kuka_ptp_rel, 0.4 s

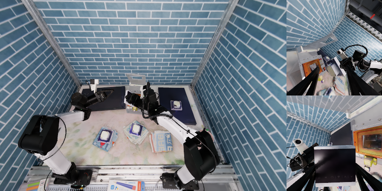R joints 30 95 68 4 -20 51, 405 -4 235, 57 73 -37, 19 -56 -81, 87. L joints -6 105 55 70 57 -59, 431 121 284, 43 -88 18, -72 -21 66, 66. Camera -30 -91 800, 64 1 -77, 3 -100 1

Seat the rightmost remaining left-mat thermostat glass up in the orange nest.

R: PTP_REL {A1 3.56, A2 4.64, A3 10.51, A4 -13.74, A5 15.55, A6 -5.84}
R: GRIP(46.0)
L: PTP_REL {A1 0.14, A2 4.65, A3 11.00, A4 -6.76, A5 4.40, A6 16.53}
L: GRIP(66.1)
